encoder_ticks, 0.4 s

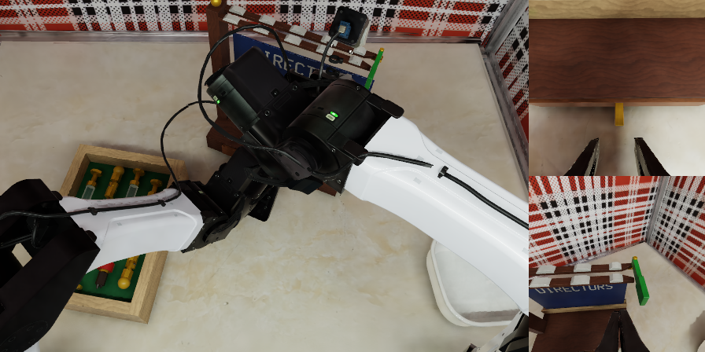R joints 50 100 98 -62 65 60, 365 -122 313, 80 -46 -38, -49 -87 2, 0. L joints -47 113 62 3 -15 -15, 363 -18 46, 63 -29 -72, -42 -91 -1, 30. Camera -6 0 755, 47 -4 -88, -2 -100 3
2613,3181,3164,1346,2792,2726,0,1515,3331,2754,2078,1876,1874,30

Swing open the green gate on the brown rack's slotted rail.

2612,3177,3166,1342,2789,2727,0,1515,3331,2754,2078,1876,1874,30
